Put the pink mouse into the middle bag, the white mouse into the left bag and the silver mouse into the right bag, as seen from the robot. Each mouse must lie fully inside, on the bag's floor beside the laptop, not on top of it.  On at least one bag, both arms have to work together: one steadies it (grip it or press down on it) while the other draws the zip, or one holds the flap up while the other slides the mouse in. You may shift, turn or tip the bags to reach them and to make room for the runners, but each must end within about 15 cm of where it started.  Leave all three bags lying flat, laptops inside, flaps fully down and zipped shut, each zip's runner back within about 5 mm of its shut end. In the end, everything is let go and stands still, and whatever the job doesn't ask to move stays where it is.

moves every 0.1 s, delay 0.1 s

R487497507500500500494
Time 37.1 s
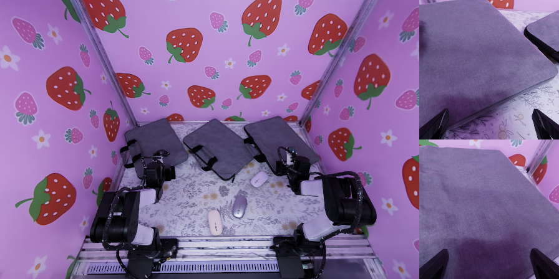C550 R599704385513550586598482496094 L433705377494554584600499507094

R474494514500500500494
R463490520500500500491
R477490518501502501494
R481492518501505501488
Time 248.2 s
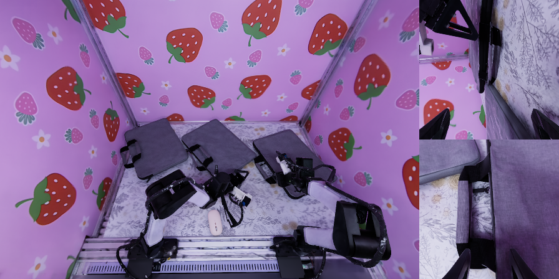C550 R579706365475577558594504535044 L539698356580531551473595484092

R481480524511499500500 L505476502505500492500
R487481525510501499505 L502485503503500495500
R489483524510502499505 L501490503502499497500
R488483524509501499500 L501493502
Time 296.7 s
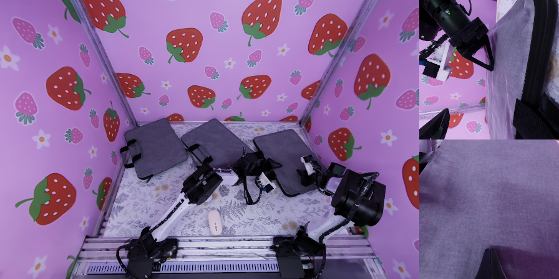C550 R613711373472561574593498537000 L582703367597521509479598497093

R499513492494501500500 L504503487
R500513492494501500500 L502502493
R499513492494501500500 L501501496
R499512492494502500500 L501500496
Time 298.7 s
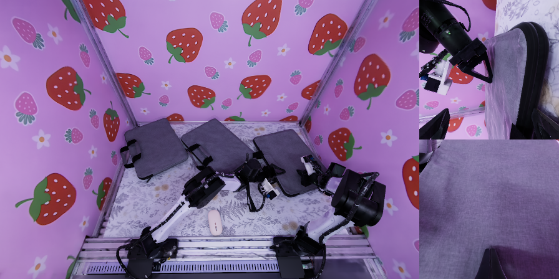C550 R613711373472561574593498537000 L584704360597522510479598497093

R499513492494501500500
R499513492494501500500 L496500500501499500500
R499512492494501500500 L492500499500497500500
R499513492494502500500 L490499499500495500500
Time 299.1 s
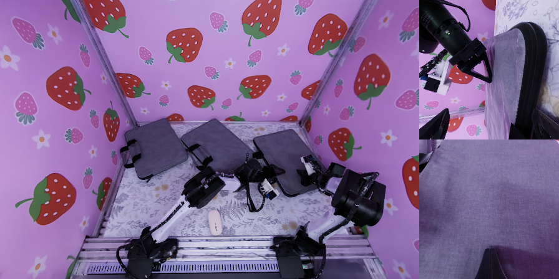C550 R613711373472561574593498537000 L583704360597522511478597497093

R499513492494502500500 L490497500501494499500
R499513492494501500500 L492496506501495499500
R499513492494501500500 L493497511500496499500
R499512492494501500500 L493498517500497499500
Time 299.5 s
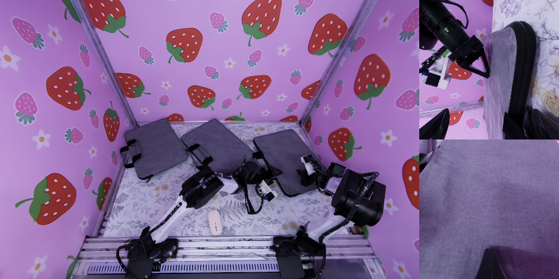C550 R613711373472561574593498537000 L580704360596522515478597497093

R499513492494502500500 L492500522
R499513492494502500500 L492500526
R499513492494501500500 L492500528
R499513492494501500500 L494502526
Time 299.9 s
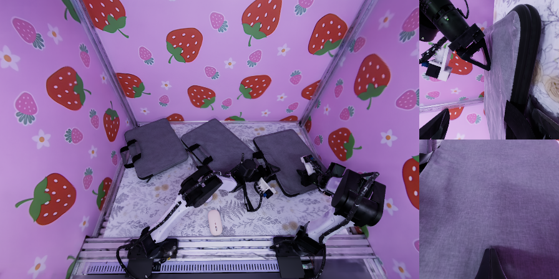C550 R613711373472561574593498537000 L578702366596521518479598497093

R499513492494501500500 L495507522
R499513492494502500500 L495512521498501501500
R500513492494502500500 L495512523
R500513492494502500500 L496512523
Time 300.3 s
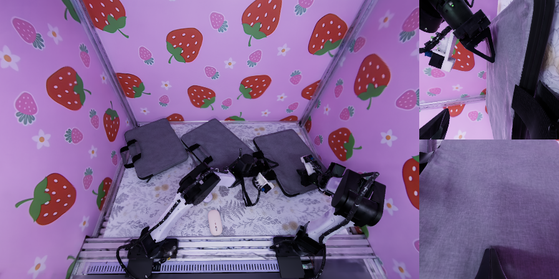C550 R613711373472561574593498537000 L577701370596521517479598496093

R499513492494501500500 L498513521
R500513492494501500500 L501513517500501501500
R499513492494501500500 L504513515
R499513492494502500500 L506513513500502501500
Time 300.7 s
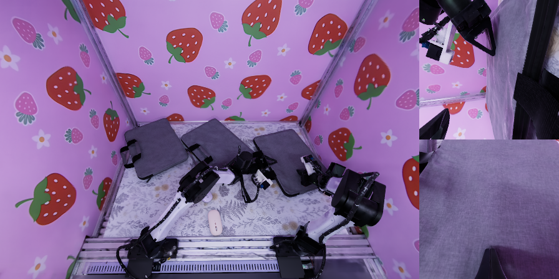C550 R613711373472561574593498537000 L577701373596521517479598496093

R499513492494502500500 L507513512500503500500
R499513492494502500500 L507513511500504500500
R499513492494501500500 L505513508500503500500
R500513492494501500500 L502513506
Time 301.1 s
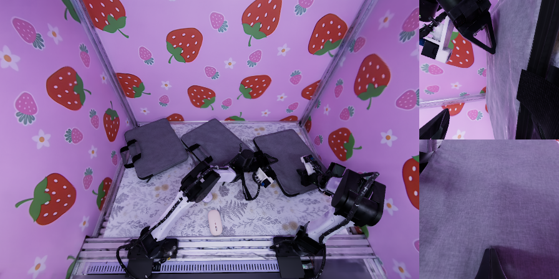C550 R613711373472561574593498537000 L579702376596521516479598497093

R499513492494501500500 L501512505
R499513492494502501500 L501512505
R499513492494502501500 L501512504
R499513492494501500500 L501512505
R499513492494501500500 L500512504
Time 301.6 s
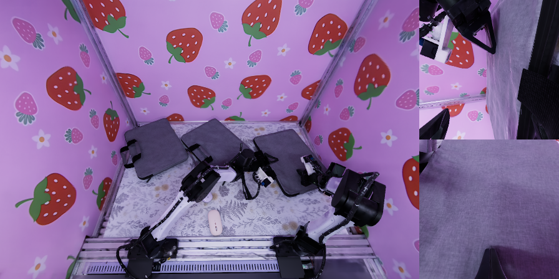C550 R613711373472561574593498537000 L579702376597521515479598497093

R499513492494501500500 L499511502
R499513492494502501500 L498511500
R500513492494502501500 L499508498
R499513492494502500500 L500505498
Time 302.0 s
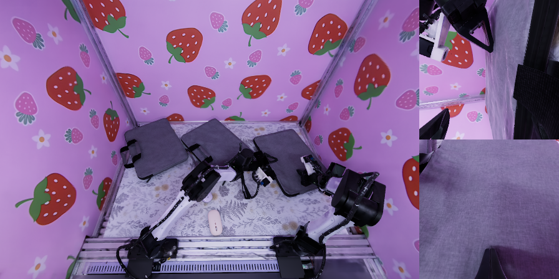C550 R613711373472561574593498537000 L579704377597521514479598497093

R499513492494501500500 L500503499
R499513492494501500500 L500503499
R499513492494501500500 L500503499
R499513492494502501500 L500503499
R499513492494502501500 L500502499
R499513492494502500500
R499513492494501500500
R499513492494501500500 L501501497
R499513492494501500500 L502501494
R499513492494502501500 L502501492
R499513492494502501500 L502501491
R499513492494502500500 L503500489
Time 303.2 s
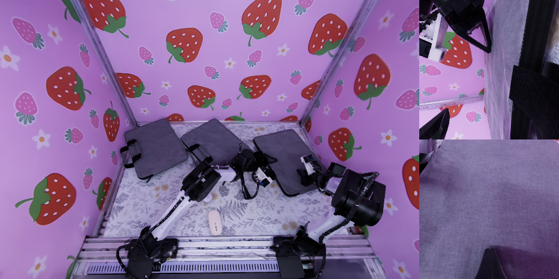C550 R613711373472561574593498537000 L579705376597522514479598497093

R499513492494501500500 L505497488
R499513492494501500500 L505494489
R499513492494501500500 L506493486
R499513492494502501500 L506492484
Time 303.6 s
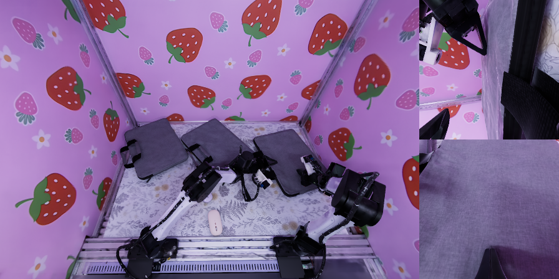C550 R613711373472561574593498537000 L579707375596522516478597497093

R499513492494502500500 L508490482
R499513492494502500500 L508491479
R499513492494501500500 L509491476498503500500
R499513492494501500500 L510491473498503500500
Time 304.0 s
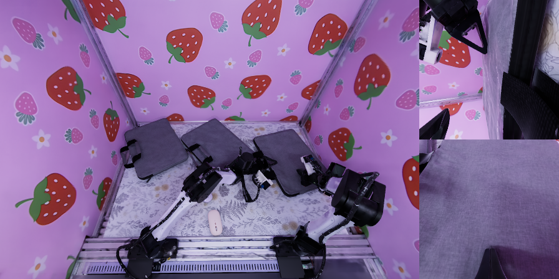C550 R613711373472561574593498537000 L579706375596521518479598498093

R499513492494502500500 L511492471497504501500
R499513492494502501500 L512492469497504501500
R499513492494502500500 L512492467497505501500
R499513492494501500500 L512492466497505501500
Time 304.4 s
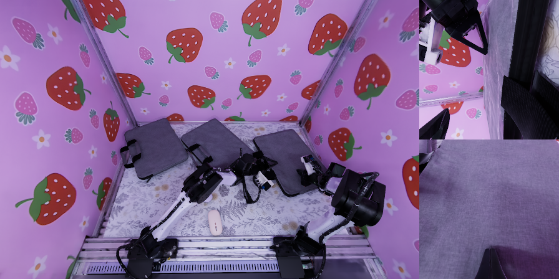C550 R613711373472561574593498537000 L579706374596521520479598499093

R499513492494501500500 L512492465497505501500
R499513492494501500500 L512492466496505500500
R499513492494502501500 L512492466496505500500
R499513492494502500500 L511492467496505500500
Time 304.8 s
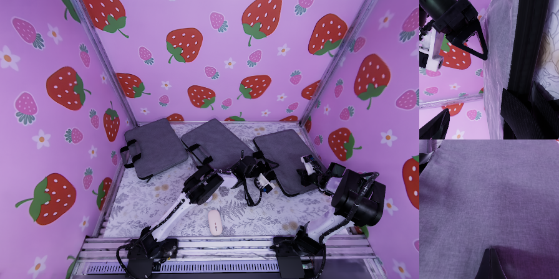C550 R613711373472561574593498537000 L581706371596521520479598499093

R499513492494502500500 L511492467497505501500
R499513492494501500500 L511492467497505501500
R499513492494501500500 L510492468497505501500
R499513492494501500500 L510492469497505501500
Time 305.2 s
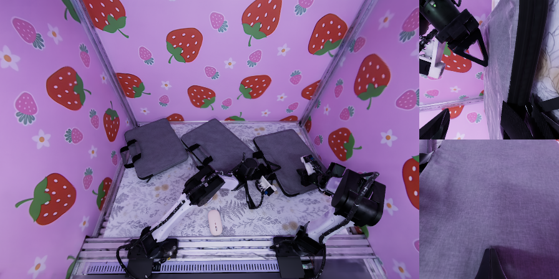C550 R613711373472561574593498537000 L582706367596521519479598499092

R499513492494502501500 L509491470497504501500
R499513492494502500500 L508491474497503501500
R499513492494502500500 L506491478497503501500
R499513492494501500500 L505491481497503500500
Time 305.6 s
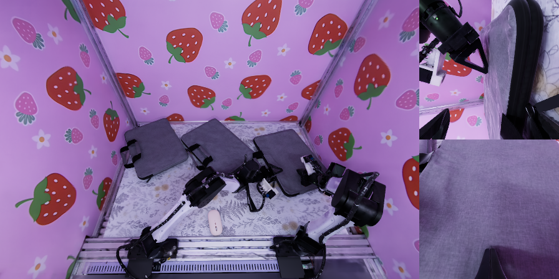C550 R613711373472561574593498537000 L583707363596521517479598499092

R499513492494501500500 L504491484497503500500
R499513492494501500500 L504491484497503500500
R499513492494502501500 L504491484497503501500
R499513492494502501500 L504491486498503500500
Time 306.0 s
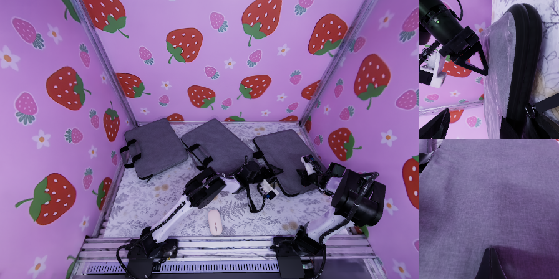C550 R613711373472561574593498537000 L583707362596522516478598498092

R499513492494502500500 L504491491
R499513492494501500500 L502490497
R499513492494501500500 L501490501
R499513492494501500500 L500490502
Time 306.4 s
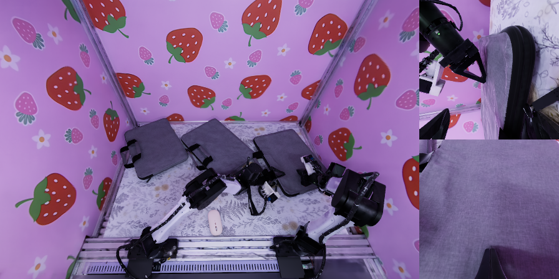C550 R613711373472561574593498537000 L584707359596523514477597496092

R499513492494502500500 L500491503
R499513492494502501500 L500494503
R499513492494502500500 L500496504
R499513492494501500500 L499497504
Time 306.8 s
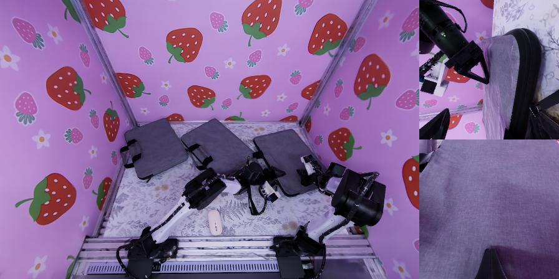C550 R613711373472561574593498537000 L584705358597523513478597496092

R499513492494501500500 L499497504
R499513492494501500500 L500497504
R499513492494502501500 L500497504
R499513492494502501500 L499498504
R499513492494501500500 L499499503
R499513492494501500500 L500499502
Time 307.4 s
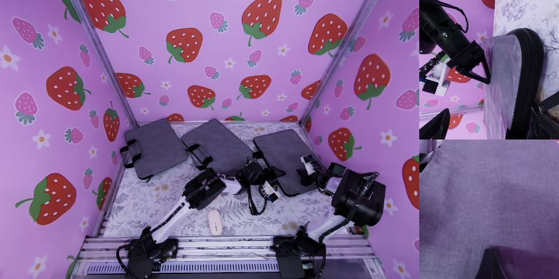C550 R613711373472561574593498537000 L584705358597521513479598497092

R499513492494501500500
R499513492494502501500
R499513492494502501500 L500501502
R499513492494501500500 L500501502
R499513492494501500500 L501501498
R499513492494501500500 L502501494
R499513492494502501500 L502501492
R499513492494502500500 L502502490
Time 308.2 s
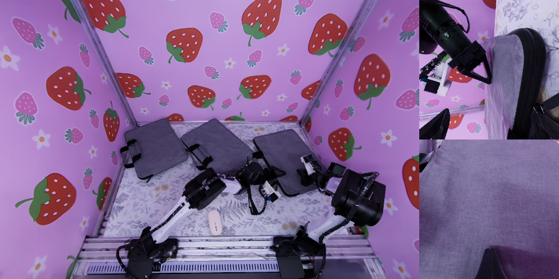C550 R613711373472561574593498537000 L585704358597521513479598497092

R499513492494501500500 L503502487
R499513492494501500500 L504503484
R499513492494501500500 L505503481
R499513492494502501500 L505503479
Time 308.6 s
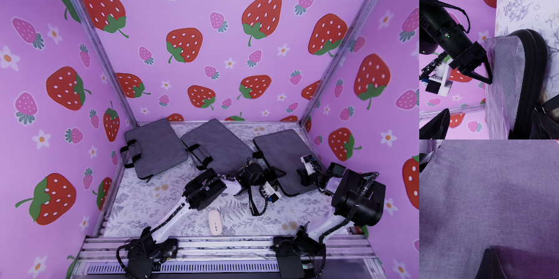C550 R613711373472561574593498537000 L585704357597521515480598498092

R499513492494502501500 L505503479
R499513492494502500500 L505504479
R499513492494501500500 L504503480
R499513492494501500500 L504504480
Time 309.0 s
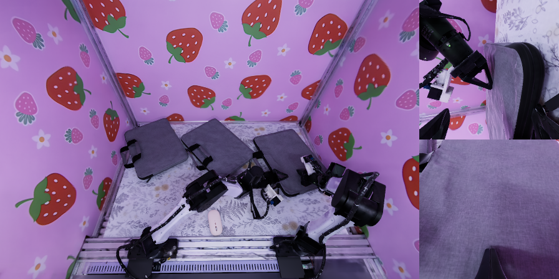C550 R613711373472561574593498537000 L586704353597520514480598498092

R499513492494501500500 L504504480
R499513492494502501500 L504504481
R499513492494502501500 L503504481
R499513492494502500500 L503504481
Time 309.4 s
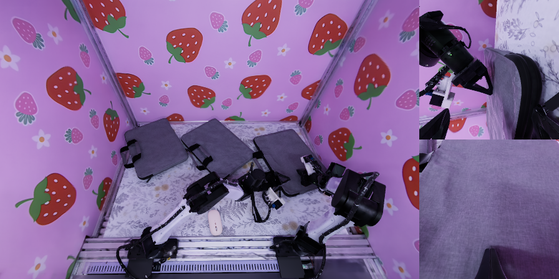C550 R613711373472561574593498537000 L587704350597520514480598499092

R499513492494501500500 L503504482
R499513492494501500500 L503504483497499501500
R499513492494501500500 L502504485497499502500
R499513492494502501500 L502504485497499502500
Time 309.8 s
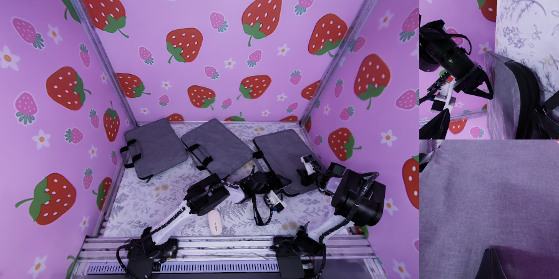C550 R613711373472561574593498537000 L588704347597520514480598499092

R499513492494502501500 L502504485497499501500
R499513492494501500500 L501505486497499501500
R499513492494501500500 L500505488497500501500
R499513492494501500500 L500505488497500502500
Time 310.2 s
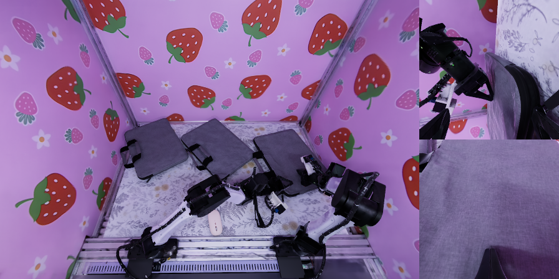C550 R613711373472561574593498537000 L589704345597520515480598499092

R499513492494502501500 L500505489497500502500
R499513492494502501500 L500505489497501502500
R499513492494502500500 L500505489497501502500
R499513492494501500500 L501505490497501502500
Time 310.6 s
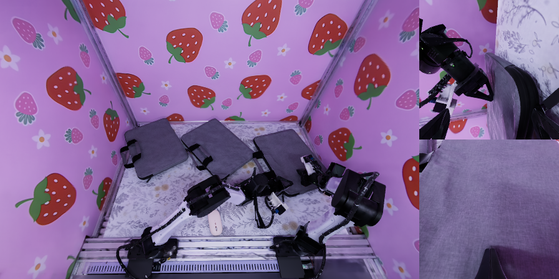C550 R613711373472561574593498537000 L589704344597520515480598499092

R499513492494501500500 L500505493
R499513492494501500500 L500505497
R499513492494502501500 L499505499
R499513492494502501500 L499504501
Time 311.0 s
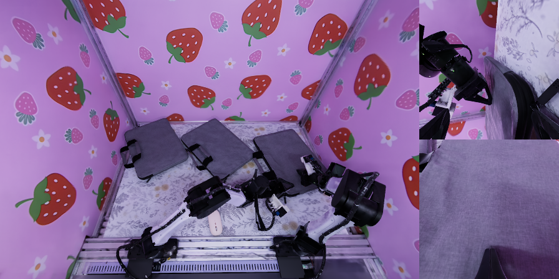C550 R613711373472561574593498537000 L589704342597522514479598497092

R499513492494502500500 L499502502
R499513492494501500500 L499501502
R499513492494501500500 L499501502
R499513492494501500500 L499500502
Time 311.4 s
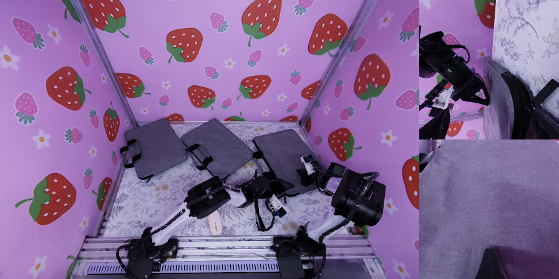C550 R613711373472561574593498537000 L589705342596523514478597496092

R499513492494502501500 L500500502
R499513492494502501500 L500499502
R499513492494501500500
R499513492494501500500 L500499502
R499513492494501500500
R499513492494502501500
R499513492494502501500
R499513492494502500500 L495493502501498498500
R499513492494501500500 L491486502501496497500
R499513492494501500500 L485476504502493497500
R499513492494501500500 L483464508502490495500
R499513492494502501500 L481455512502487495500
